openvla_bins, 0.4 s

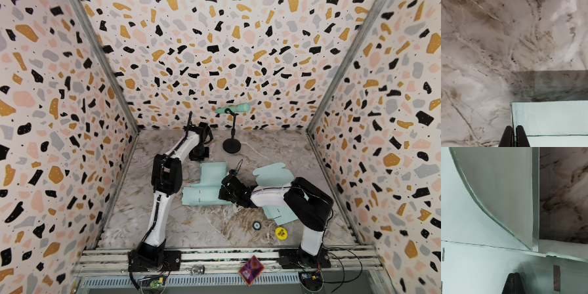R 10 232 923, -44 13 89, 88 27 40, 0. L -110 78 987, -1 59 81, 100 -3 3, 3. Camera 868, 2 -65 -76

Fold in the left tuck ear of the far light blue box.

128 128 128 128 128 128 0 128 128 128 129 129 128 7
